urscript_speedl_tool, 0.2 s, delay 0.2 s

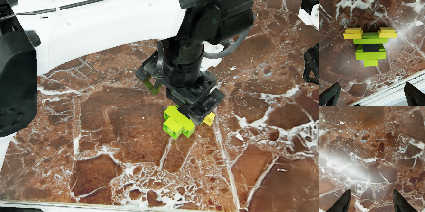R 293 591 387, -9 97 21, 89 -2 46, 66. L 31 607 325, -2 100 -9, 75 -4 -66, 93. Camera 711, 0 88 47, 100 0 0

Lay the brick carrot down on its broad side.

speedl(in_tool([0.000, 0.000, 0.000, 0.00, 0.00, 0.00]), a=5) # right
rq_move(74) # right
speedl(in_tool([-0.001, -0.001, 0.002, 0.00, 0.00, 0.00]), a=5) # left
rq_move(2) # left
